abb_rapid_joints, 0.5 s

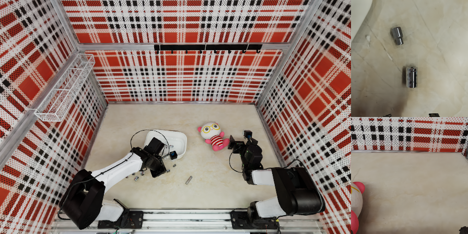R joints 3 85 16 57 5 -1, 379 -306 116, 97 -6 -22, -5 -100 4, 87. L joints -33 80 45 -38 11 32, 220 123 58, 14 -32 -94, -92 -40 0, 29. Camera -114 51 886, 64 0 -77, 0 -100 0
T_ROB_R: MoveAbsJ [3.0,85.1,15.6,57.2,5.4,-1.1], vmax, fine, tool0;
T_ROB_R: g_MoveTo 86.6;
T_ROB_L: MoveAbsJ [-32.9,79.8,45.2,-37.9,10.9,32.0], vmax, fine, tool0;
T_ROB_L: g_MoveTo 29.0;

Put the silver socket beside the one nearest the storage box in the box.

T_ROB_L: MoveAbsJ [-33.1,80.6,45.9,-37.7,11.8,32.2], vmax, fine, tool0;
T_ROB_L: g_MoveTo 29.1;
